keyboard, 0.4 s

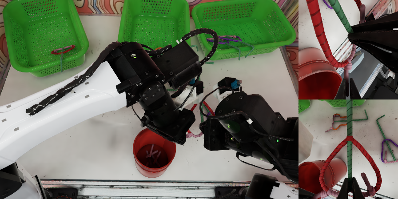R 153 487 175, -32 82 47, 95 29 14, 7. L 86 475 141, 46 84 -29, 63 -54 -55, 5. Camera 690, 3 89 45, 100 -3 0

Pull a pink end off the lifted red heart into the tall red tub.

R> a2 r1 w1 x1 L> a7 r5 s4 k1 j1 x4
